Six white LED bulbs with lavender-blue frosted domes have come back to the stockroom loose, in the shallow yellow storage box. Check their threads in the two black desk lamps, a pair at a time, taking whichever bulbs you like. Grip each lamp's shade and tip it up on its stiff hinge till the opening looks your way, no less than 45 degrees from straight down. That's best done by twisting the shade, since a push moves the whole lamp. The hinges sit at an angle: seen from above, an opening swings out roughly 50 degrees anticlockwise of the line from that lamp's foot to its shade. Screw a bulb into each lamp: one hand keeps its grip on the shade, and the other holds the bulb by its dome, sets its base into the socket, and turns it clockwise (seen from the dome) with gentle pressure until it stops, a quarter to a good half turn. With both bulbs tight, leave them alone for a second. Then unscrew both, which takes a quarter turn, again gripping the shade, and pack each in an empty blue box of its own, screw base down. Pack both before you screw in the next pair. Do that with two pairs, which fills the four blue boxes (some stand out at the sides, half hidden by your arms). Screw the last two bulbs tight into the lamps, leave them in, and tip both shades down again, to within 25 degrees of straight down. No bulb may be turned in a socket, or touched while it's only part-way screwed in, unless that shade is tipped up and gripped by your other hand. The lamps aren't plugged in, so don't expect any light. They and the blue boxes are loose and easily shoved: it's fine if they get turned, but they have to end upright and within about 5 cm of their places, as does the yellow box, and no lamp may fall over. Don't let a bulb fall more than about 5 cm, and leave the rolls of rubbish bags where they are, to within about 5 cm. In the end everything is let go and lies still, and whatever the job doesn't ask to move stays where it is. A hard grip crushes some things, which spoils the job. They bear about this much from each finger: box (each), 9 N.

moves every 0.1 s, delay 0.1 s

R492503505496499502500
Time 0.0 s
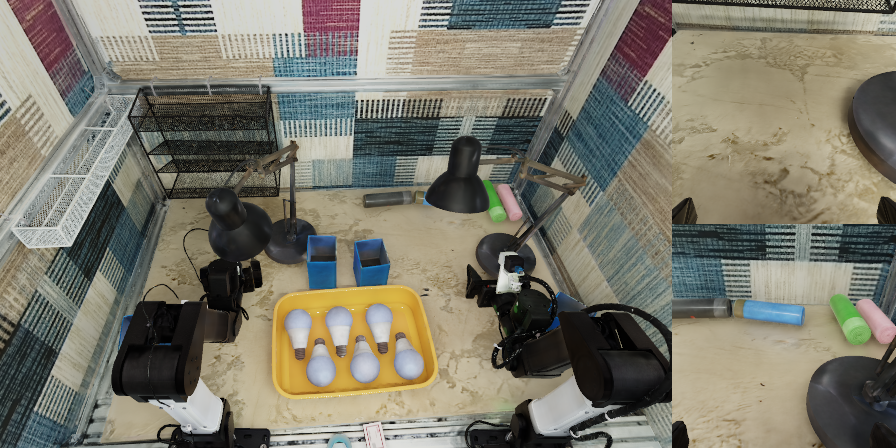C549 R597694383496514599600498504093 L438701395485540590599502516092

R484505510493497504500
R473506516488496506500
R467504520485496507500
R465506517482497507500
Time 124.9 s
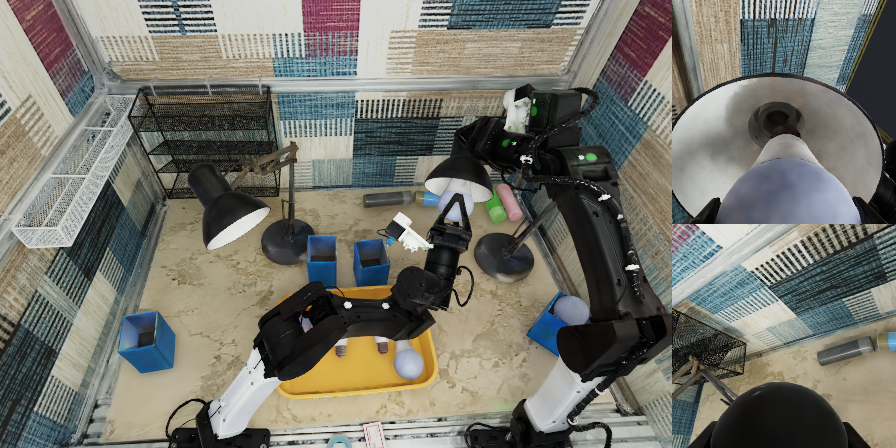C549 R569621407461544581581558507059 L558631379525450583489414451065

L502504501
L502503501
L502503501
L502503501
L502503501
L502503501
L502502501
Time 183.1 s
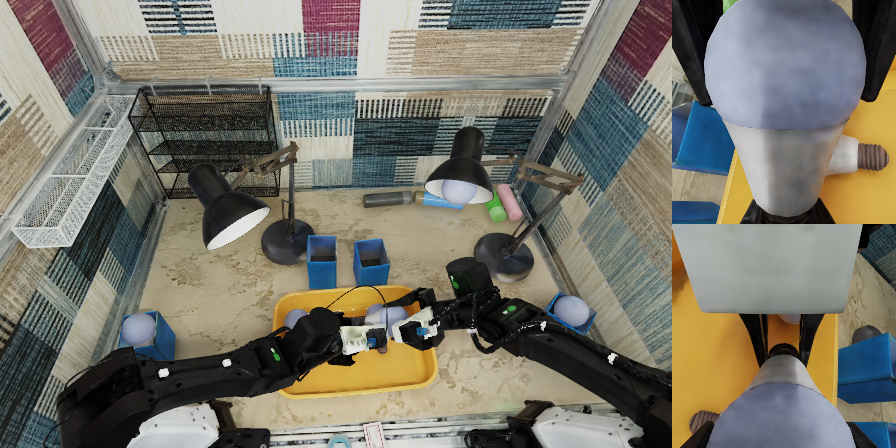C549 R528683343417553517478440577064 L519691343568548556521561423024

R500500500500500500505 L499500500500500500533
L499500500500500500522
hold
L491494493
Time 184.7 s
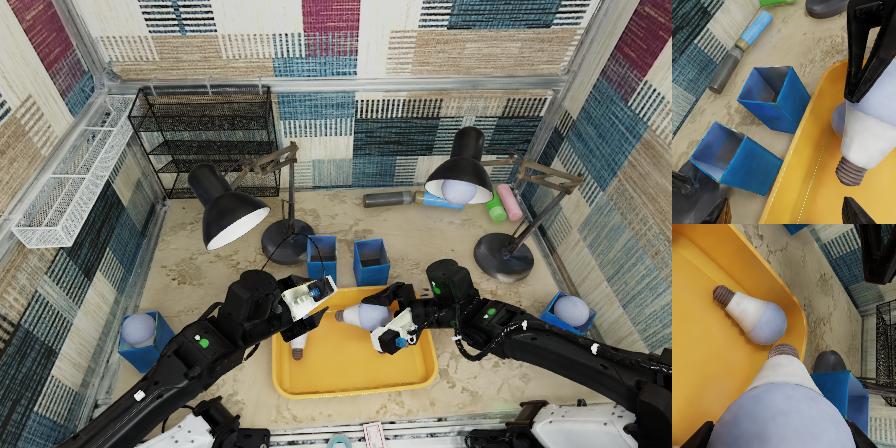C549 R515679345415546524473421555064 L493663347562547562549539422056

R475471516523501506500 L474486488484493492500
R474469516524502507500 L474485486485492490524
R472466516526503508500 L473484485484491489524
R476469514523503508500 L478488485486492490512
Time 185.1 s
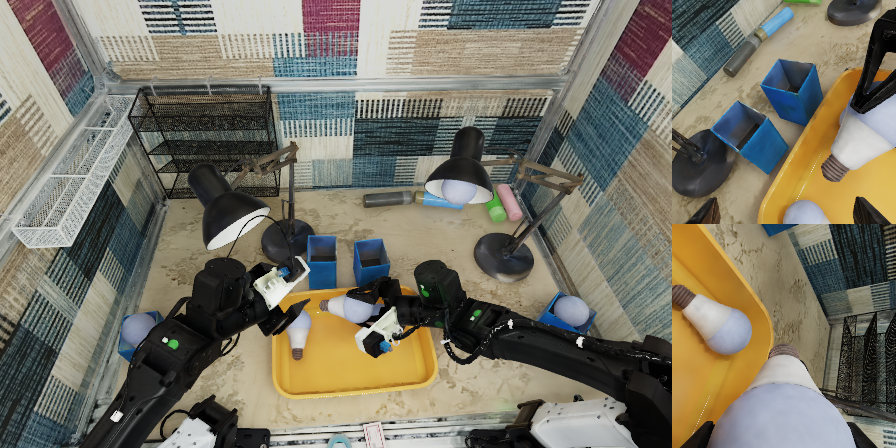C549 R507673347413538531475411539064 L483654346559547566562526426080

R474464514524505509500 L478486483487491489500
R471460515526506511500 L477484482487489487500
R466454513529508513500 L473482483486485485500
R466451513529509515500 L474479482487484484500
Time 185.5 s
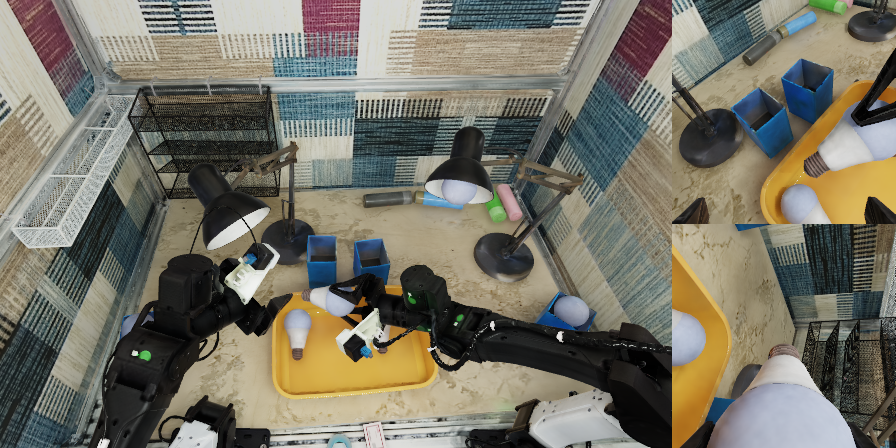C549 R497668348411526538480404520064 L473645344553545572576512436080

R469448512529512517500 L479482482487485483500
R471444511528514519500 L481484482488485483500
R474442509527516520500 L484486483489484482500
R477441506525517522500 L486485484490484482500
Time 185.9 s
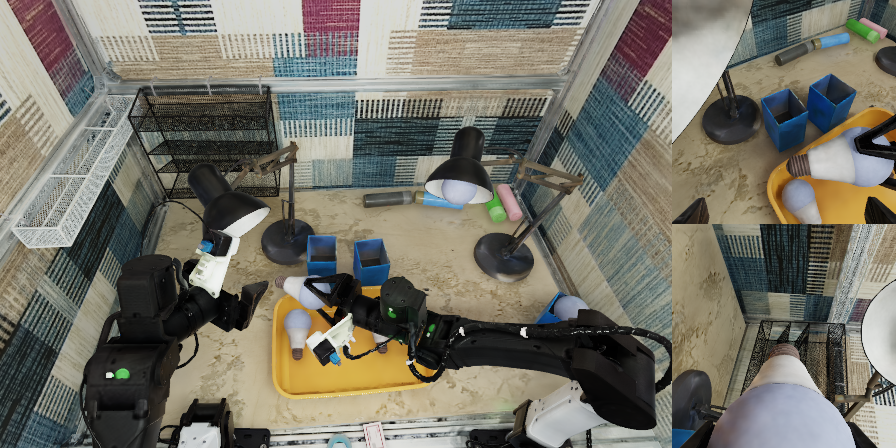C549 R485659347412507547491400498064 L463636342543542580589496454080

R483441504523518524500 L487481488492484481500
R487442502521519525500 L486477492494483481500
R494448502516518524500 L488474501496488480500
R500453502513517522500 L491473509497492479500
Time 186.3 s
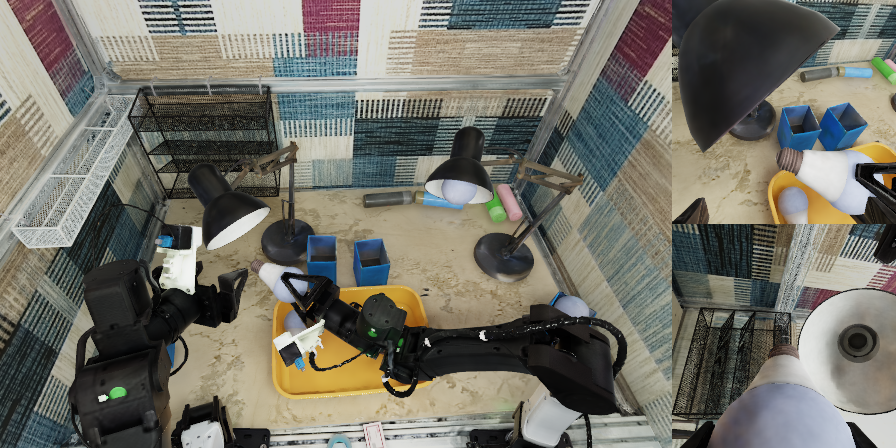C549 R477650345418486555504402481064 L457627340532538587595483473080

R505459503509515519500 L495475513498496480500
R506465504507512517500 L499475518498503478500
R505470504505510515500 L497473521498505477500
R505477504504508512500 L495477520499504479500
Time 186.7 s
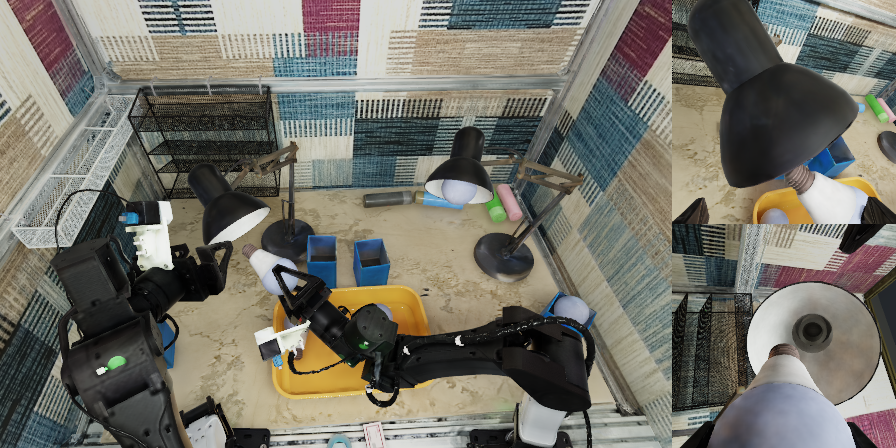C549 R475641345427469562516405472064 L452617345530533589592466481080

R505484503503506508500 L495486523496507477500
R506488503502504506500 L494491524495509476500
R506490502501503505500 L491492526495510475500
R505491502501502505500 L490496526495511474500
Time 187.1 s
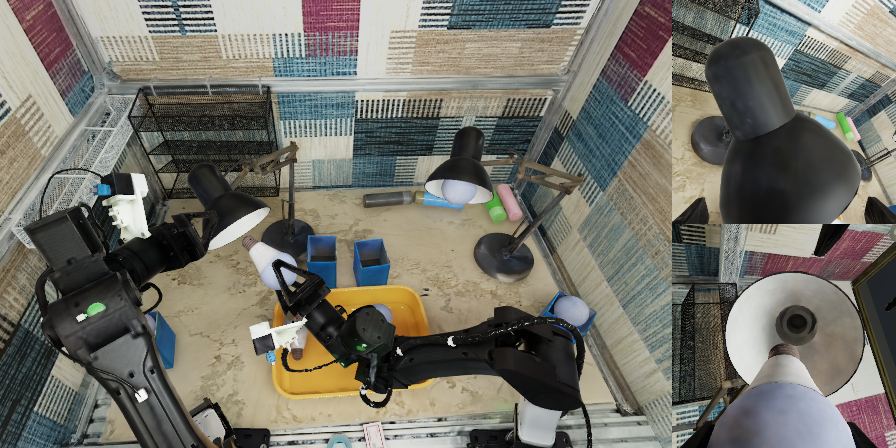C549 R475638345432465564519407469064 L446612355541529586580443481080

R504491502501502505500 L496499516496509480500
R504492501501502505500 L498498511498509482500
R503493501501502504500 L500495506499508485500
R502496501 L499495507499508485500
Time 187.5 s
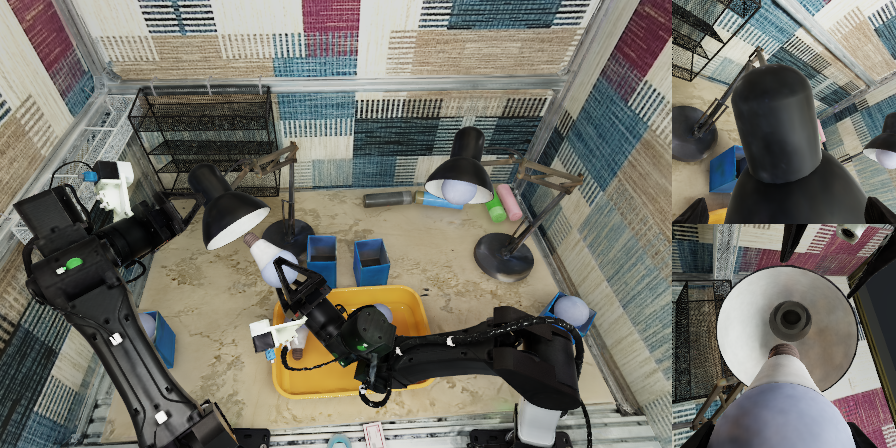C549 R476636346434462565522408468064 L442614362552526582566428481080

R501499500 L498497507499507488500
L499499505499506489500
L500498503500505490500
R499502500 L499497503500505490500
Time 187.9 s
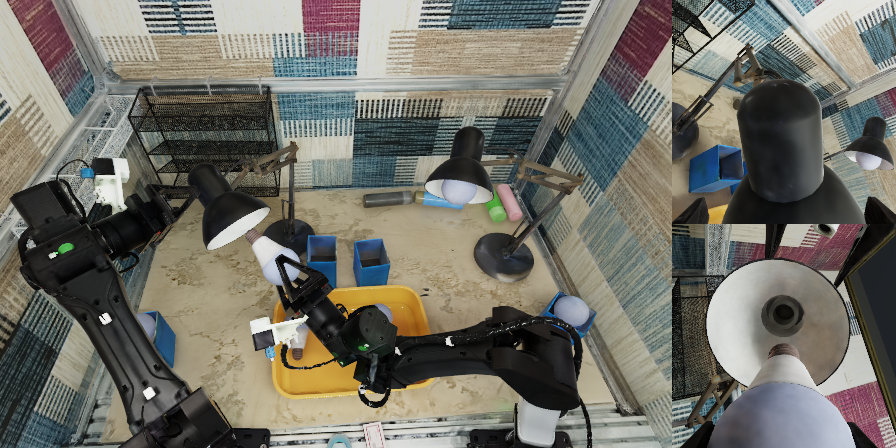C549 R476635346435461565523408468064 L440614365557522579558421480080

R499502500 L498498504499505490500
R499502500 L498500503499504491500
L499500503499504492500
L500498501500504492500
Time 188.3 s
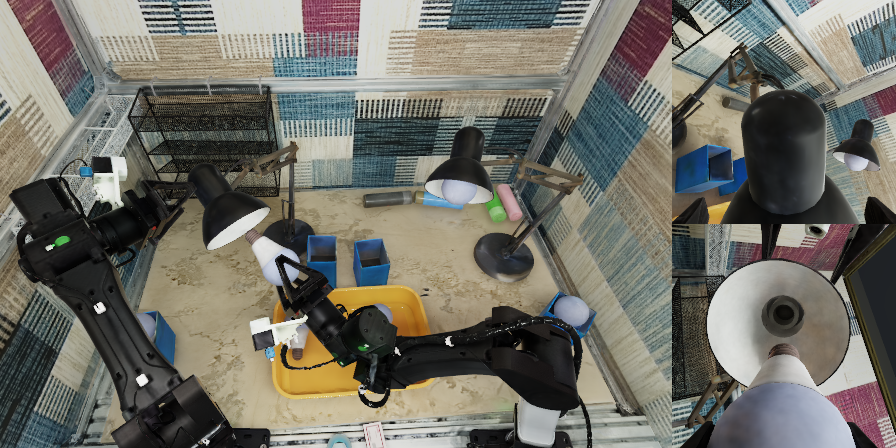C549 R476635346435461565523408468064 L439615367561520577553417480080

L500499501500503493500
L500500500500503494500
L500500499500502496500
L501501498500502496500
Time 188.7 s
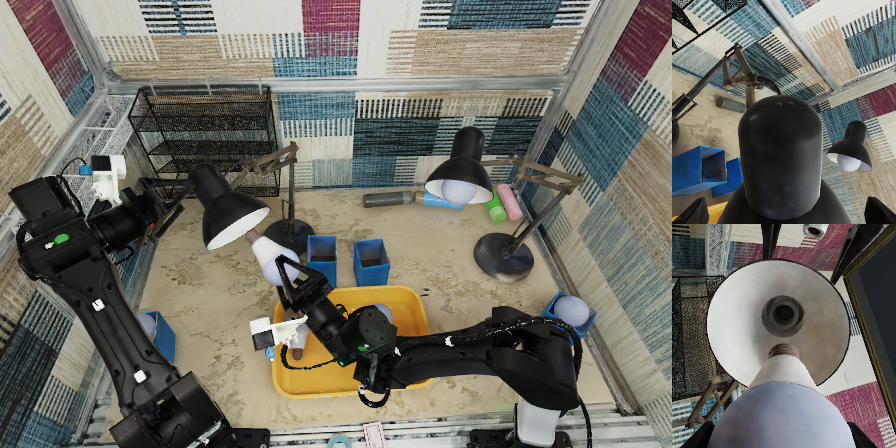C549 R476635346435461565523408468064 L438614368562518576550416479080

L500501498500502496500
L500501498500502496500
L500502499500502497500
L501503499499502497500
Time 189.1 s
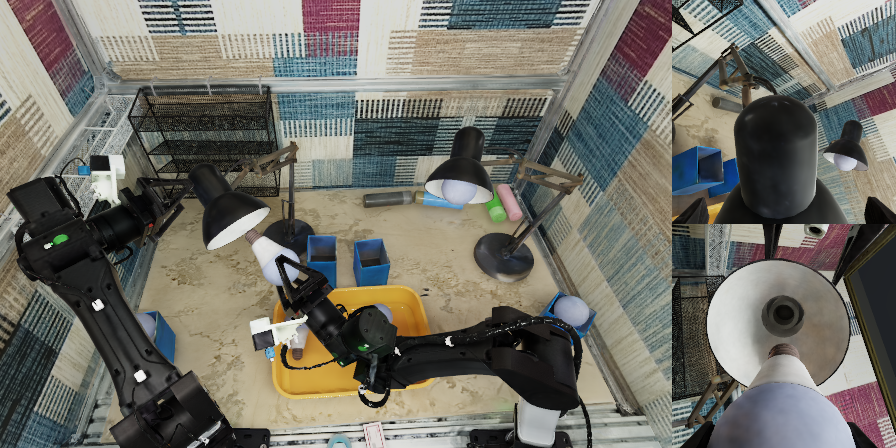C549 R476635346435461565523408468064 L438613367563516576548415478080

L500504500
L500503499
L500502499
hold
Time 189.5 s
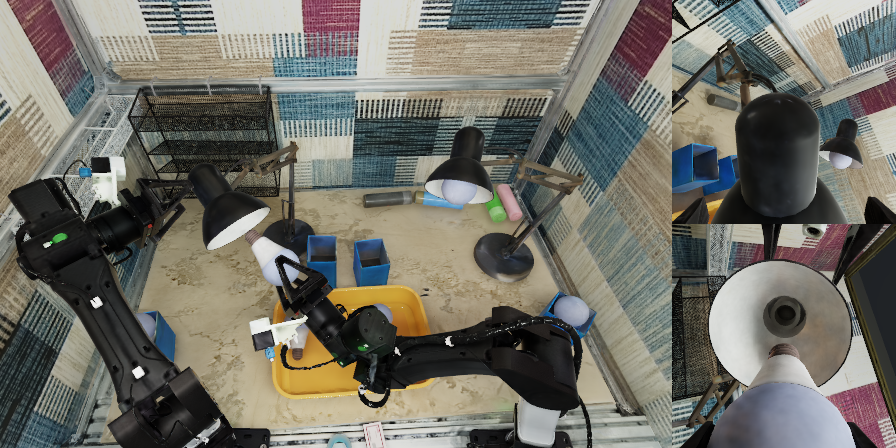C549 R476636346435461565522408468064 L438614367564516575546414478080

hold
hold
hold
R493497504 L502502505
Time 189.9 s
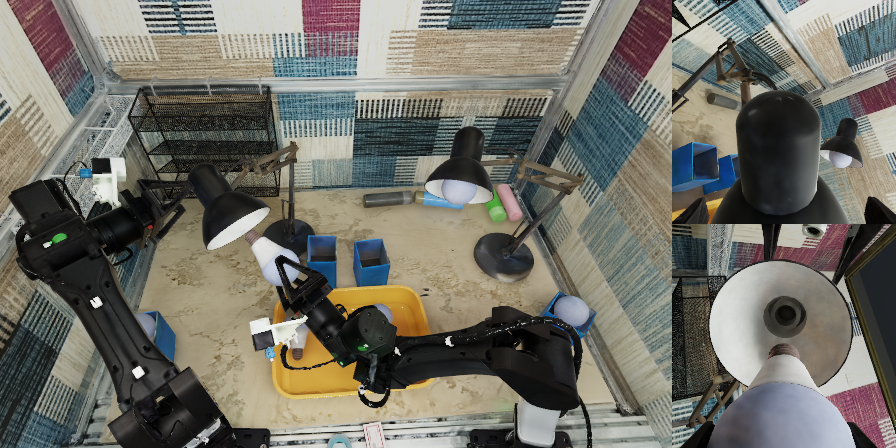C549 R476636346435461565522408468064 L439614367564516575546414478080

R486494509499502501500 L504503510
R480491513498503502500 L509505517
R480490515498503503500 L513501520
R487494512498503502500 L509497516503498504500
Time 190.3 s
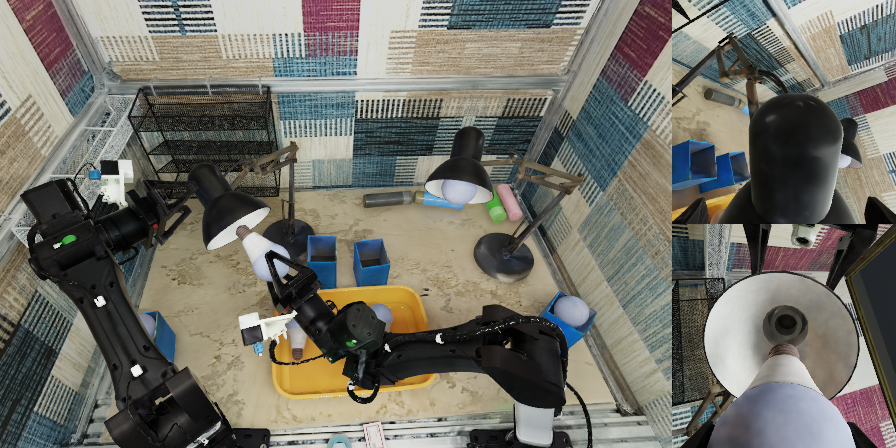C549 R470634348436461566523408468064 L441619371567516572543412479080

R491497510498502501500 L506493516503496504500
R494498509498502501500 L505493515503496503500
R495496508498502502500 L506496514502496503500
R496496508498502502500 L506496511502496503500
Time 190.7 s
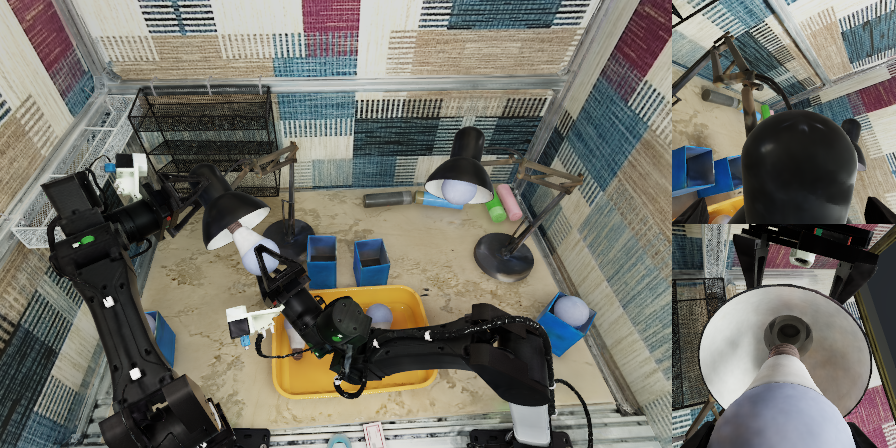C549 R467633350438461568523408468064 L444619375568516572543412479080

R498497506 L504494509503495503500
R500498505 L504495509503496503500
R501498504 L504495508503496502500
R501498503 L504494509503496502500
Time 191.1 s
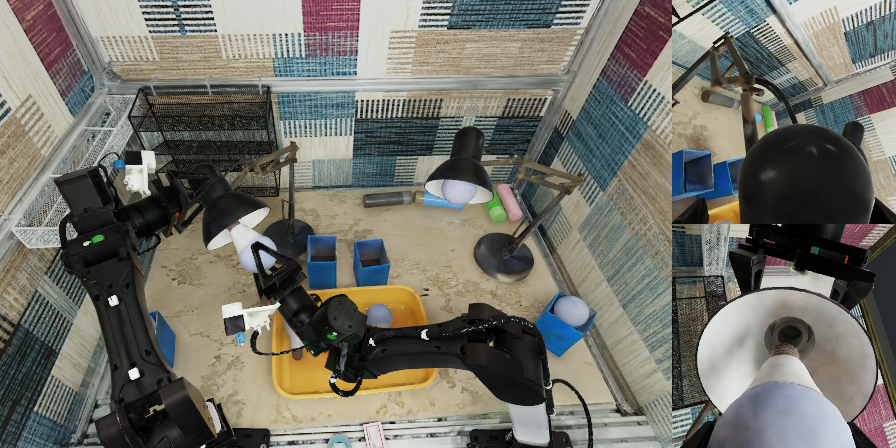C549 R466633351438462569522408468064 L446619378567516572544413479080

R501498503 L503495507503496502500
R501497503 L501493505503496502500
R501497503 L500493503503496502500
R501498503 L499493502503497503500
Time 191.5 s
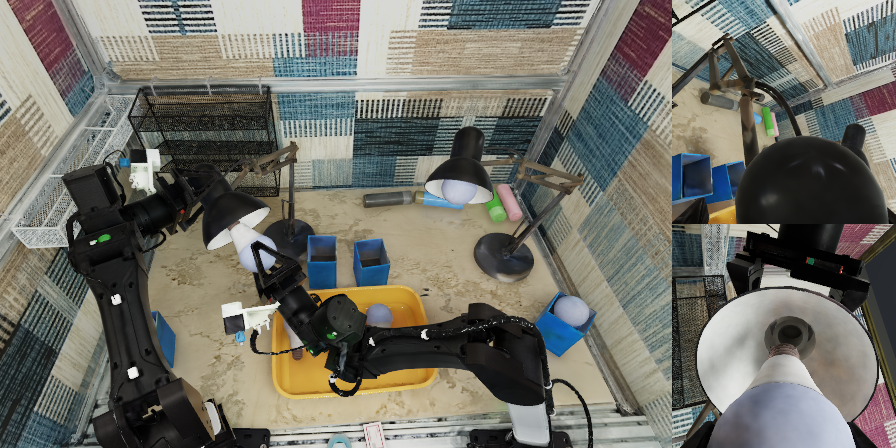C549 R466632351439461569523408469064 L447620379567516573544413479080

R501500502 L500493501503497503500
L500493501503497502461
L501493500503498502461
L499497501501497501479
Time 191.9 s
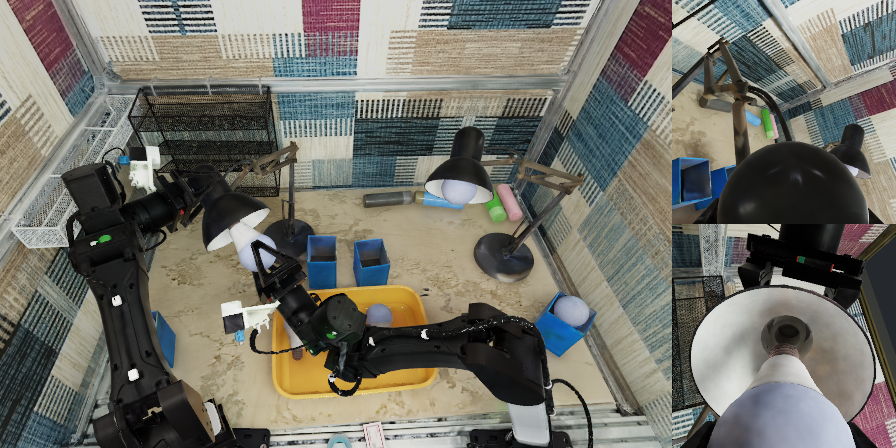C549 R466632351439461569524408469064 L448618379566515573545414477057

L497500502500498501484
L497500502500498501484
L498500502500498501484
L498500502
L498500502
L497500502
L498500502
L498500502
L498500502
L497500502
L497500502
L498500502
L498500502
L498500501
L498500501
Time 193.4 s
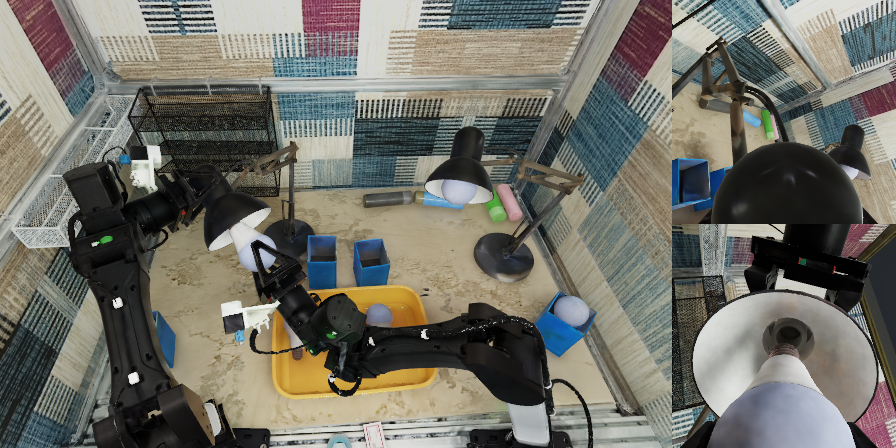C549 R466632351439461569524408469064 L448618379566515573545414477057

L498500501
L498500501
L498500501
L498500501
L498500501
L498500501
L498500501
L498500501
L498500501
L498500501
L498500501
R499498506501501501500 L498500501
R497496512501502502500 L498500501
R493493515501502503500 L498500501
R491488515502502505500 L498500501
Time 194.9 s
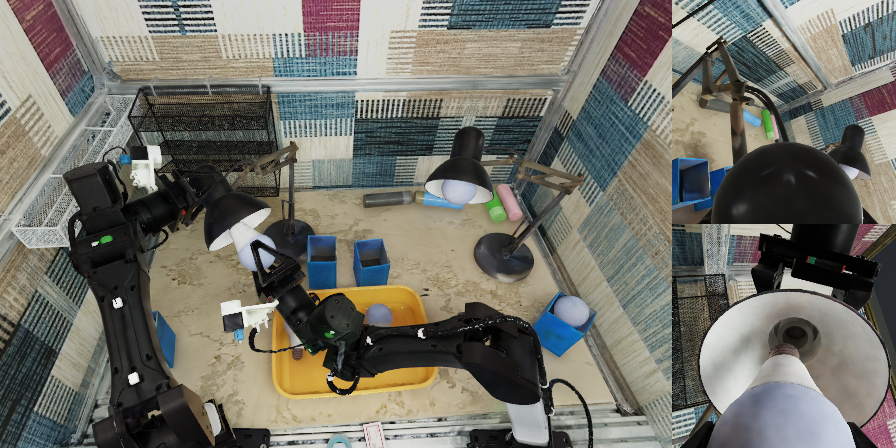C549 R465634354440461570523408469064 L448618379566516573545414478057

R492486510502501505500 L498500501
R494488506501501504500
R496490504501500503500 L498500501
R496489503501500503500
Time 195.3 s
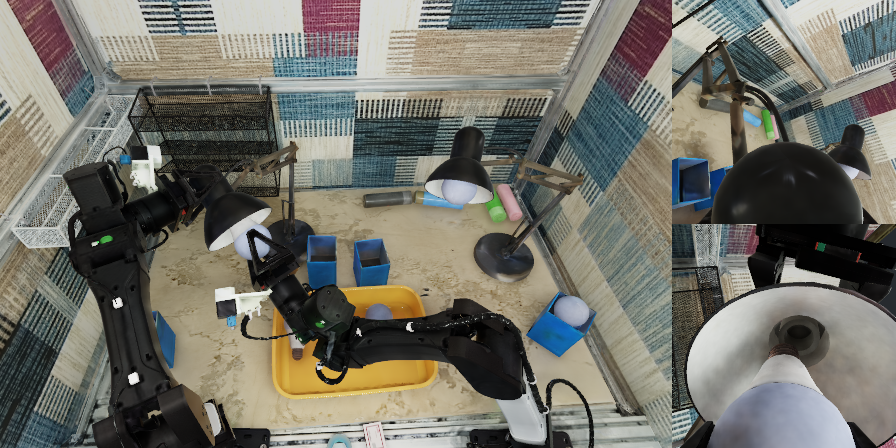C549 R463632357443459571526409468064 L448618379566516573545414478057

R495490504501500503500
R494491504501500503500
R494492504501500503500
R495492505501500503500
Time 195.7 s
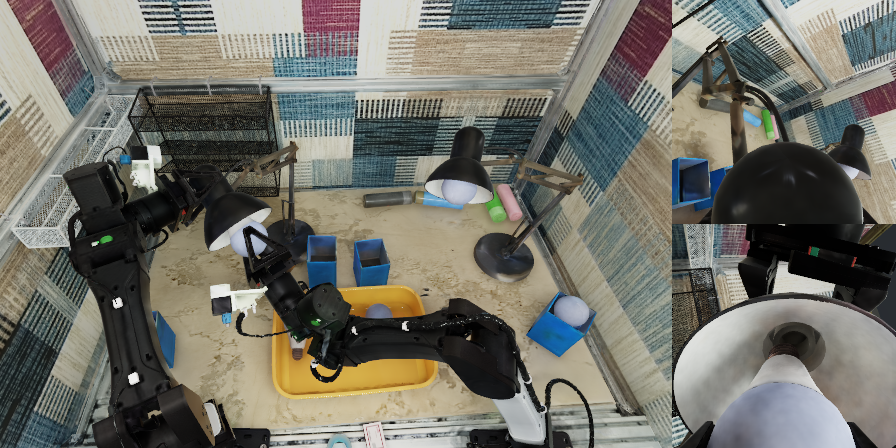C549 R462631358444457571527410467064 L448618379566516573545414478057

R494491506501500504500
R494489507502500504500
R493489507502500504500
R494491506
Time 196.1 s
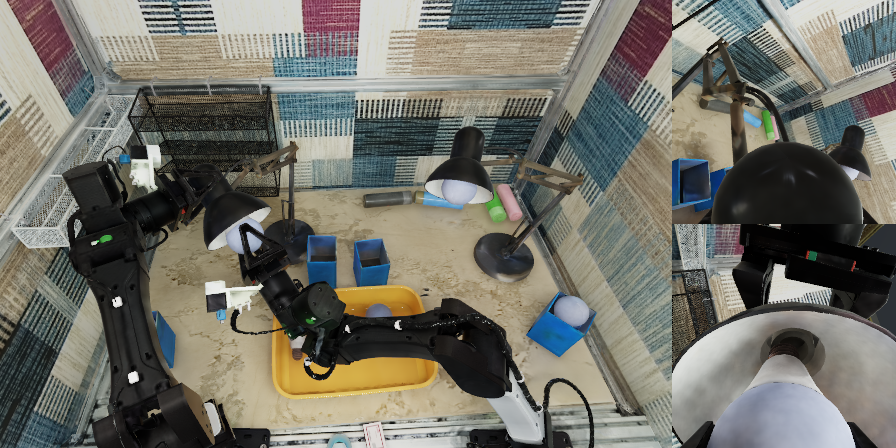C549 R460629359446453570532412465064 L448618379566516574545414478058

R493494509
R492494511500498498500
R493494510
R495496507
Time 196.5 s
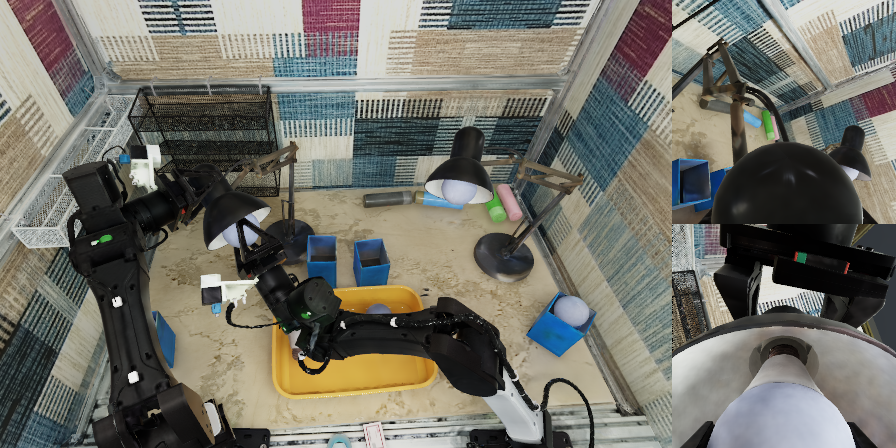C549 R458627361446452569532412465064 L448618379566516574545414478058

R497498504
R497498504
R497498504
R497498504
R498499504
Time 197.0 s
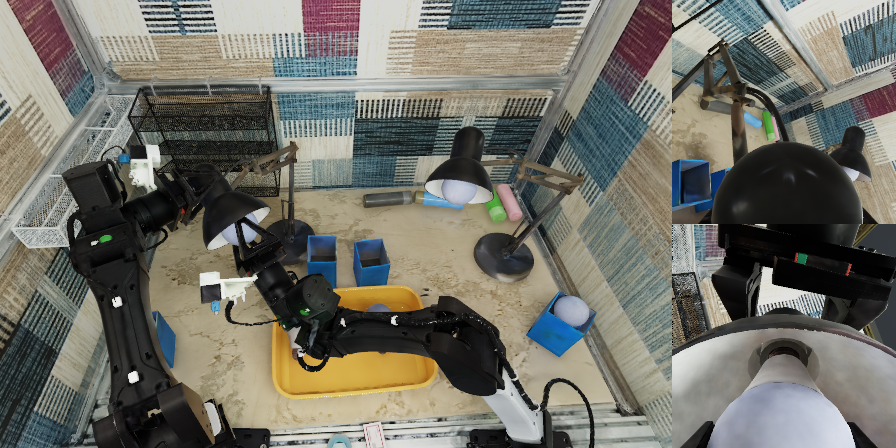C549 R458627361445453569532412465064 L447618379565516574546414478058

R498499503 L502501499
R499499503 L502501499
R499499503 L502501499
R499499503 L503501499
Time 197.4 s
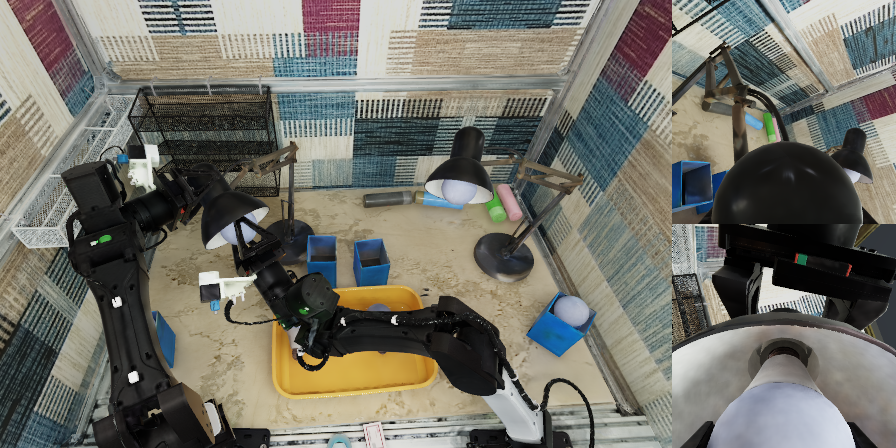C549 R457627362445453569532412466064 L447617379565516575546414478058

R499499503 L503501499
R500499503 L503501499
R500499503 L503501499
R499499502 L503501499
R500499503 L503501499
R500499503 L503501499
R500499503 L503501499
R499499503495496505490 L502501499
R499499503491492511490 L502501499
R499499503487489516490 L502501499
R499499503484487518490 L502501499
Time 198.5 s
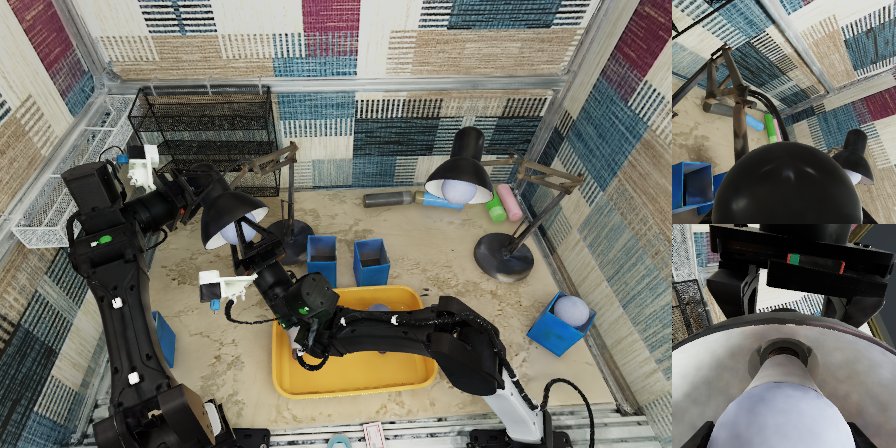C549 R458627362445453569540413473064 L447617379564516575546414478058

R499499503483486519490 L502501499
R499500503482486520490 L502501499
R499499503482486520490 L502501499
R499500503482486519490 L502501499
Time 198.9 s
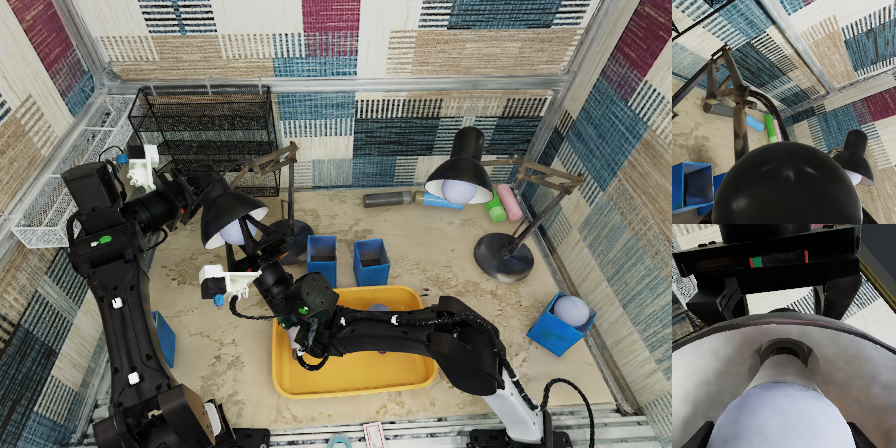C549 R458627362445454569559420494064 L447617379564516575546414478058

R499500503482486519490 L502501499
R499500502482485519490 L502501499
R499501502482485519490
R499501502482485519490
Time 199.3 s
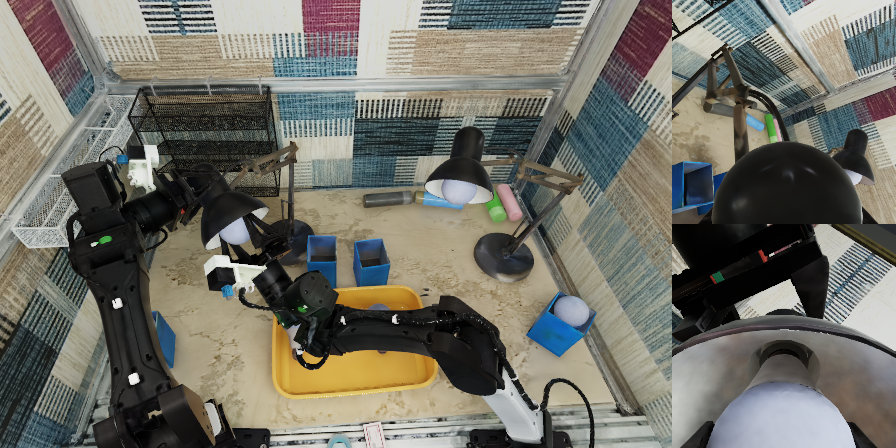C549 R458627363444454569572432513064 L447618379564516575547414478058

R499501501481486518490
R499501501481486518490
R500501501481486518490
R500502501481485518490
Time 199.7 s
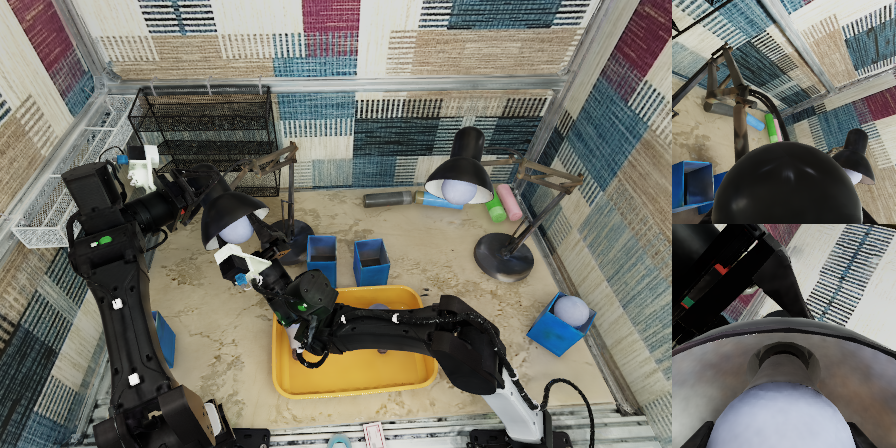C549 R457627364443455569581454536064 L447618379564516575547414479058

R500501501481485518490
R499501500481485518490
R499501500481485517490
R499501500481485517490
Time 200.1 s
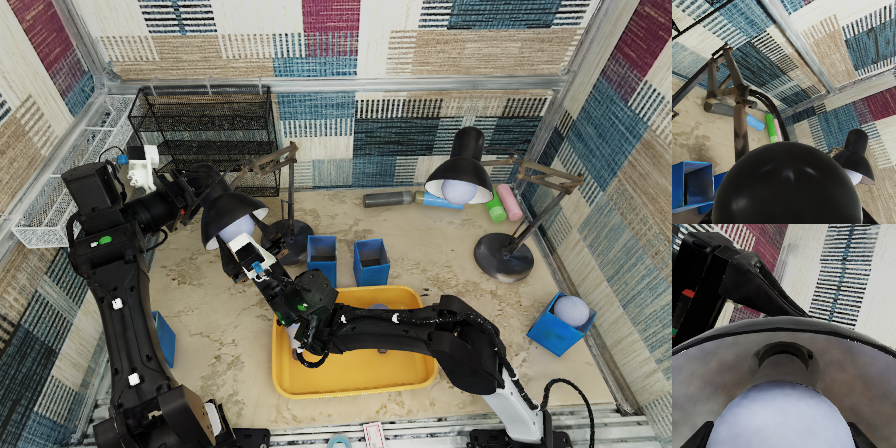C549 R457628364443455569582478554064 L447618379564516575547414478058

R499501500481485517490
R499501500481485517490
R499501500481484516490
R499501500481484516490
